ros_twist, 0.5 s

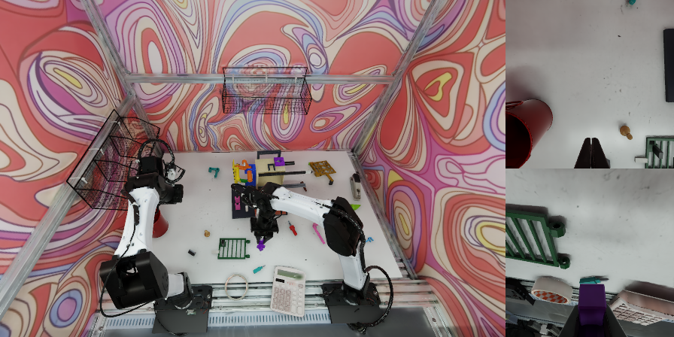R 177 21 87, -35 13 -93, 0 -99 -15, 17. L 309 347 201, 40 -5 -91, 0 -100 5, 0. Camera -123 65 890, 64 -2 -77, -2 -100 1

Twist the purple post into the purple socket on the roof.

right_twist: {linear: {x: -0.014, y: 0.015, z: 0.156}, angular: {x: 0.54, y: -0.24, z: 0.37}}
right_gripper: {position: 0.000}
left_twist: {linear: {x: 0.000, y: 0.000, z: 0.000}, angular: {x: 0.00, y: 0.00, z: 0.00}}
left_gripper: {position: 0.000}
